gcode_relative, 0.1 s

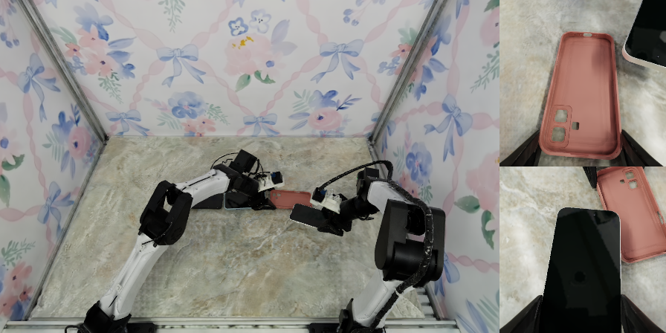R 324 -285 63, 15 54 -83, 94 -33 -5, 73. L 436 -128 13, 0 -75 -66, -100 0 0, 74. Camera -114 -45 872, 63 0 -78, 0 -100 0

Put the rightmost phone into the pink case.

T1 G91 G1 X2.1 Y1.5 Z-7.9 A0.4 B0.0 C2.4 S59.4
T2 G91 G1 X-0.7 Y-0.2 Z-0.2 A0.0 B0.0 C0.0 S67.9
